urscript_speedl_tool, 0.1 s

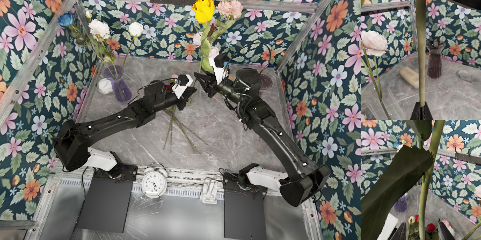R 79 531 473, -74 7 66, 66 -2 75, 35. L 62 644 476, 85 15 50, 49 8 -87, 3. Camera 946, 1 89 46, 100 -1 0

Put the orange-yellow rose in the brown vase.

speedl(in_tool([0.000, 0.000, 0.000, 0.00, 0.00, 0.00]), a=5) # right
rq_move(162) # right
speedl(in_tool([-0.005, 0.000, 0.000, 0.00, 0.00, 0.00]), a=5) # left
rq_move(255) # left
